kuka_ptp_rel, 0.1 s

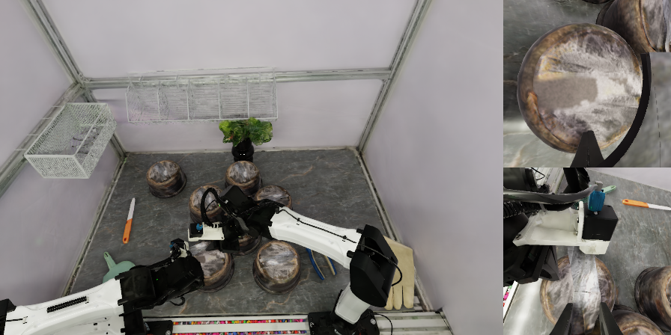R joints 53 92 76 -36 -26 -39, 191 79 186, -3 71 -70, 98 15 12, 26. L joints -67 51 33 -41 -19 -74, 136 116 97, 46 -32 -83, 12 -90 42, 0. Camera -135 -46 893, 66 -1 -76, -5 -100 -2

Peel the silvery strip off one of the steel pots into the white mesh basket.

R: PTP_REL {A1 0.07, A2 0.81, A3 -0.32, A4 -0.20, A5 0.44, A6 -0.02}
R: GRIP(19.3)
L: PTP_REL {A1 0.02, A2 0.02, A3 -0.03, A4 0.09, A5 0.05, A6 -0.01}
